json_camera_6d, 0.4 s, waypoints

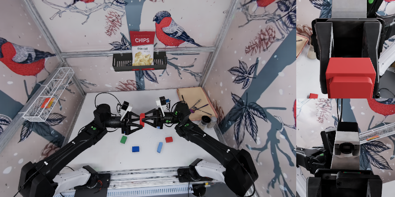R -19 97 615, -100 -2 -8, -6 -46 88, 31. L -42 123 626, 100 3 9, 6 46 -88, 67. Camera 871, -2 -66 -75
{"right": {"position": [-0.019, 0.097, 0.615], "rotation": [0.054, -0.886, -0.462, -0.063, -0.464, 0.883], "gripper": 0.031}, "left": {"position": [-0.042, 0.123, 0.626], "rotation": [0.068, -0.886, -0.459, 0.062, 0.463, -0.884], "gripper": 0.067}}

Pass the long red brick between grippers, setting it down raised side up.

{"right": {"position": [-0.019, 0.097, 0.614], "rotation": [0.054, -0.885, -0.462, -0.063, -0.465, 0.883], "gripper": 0.020}, "left": {"position": [-0.042, 0.124, 0.627], "rotation": [0.069, -0.886, -0.459, 0.060, 0.463, -0.884], "gripper": 0.021}}
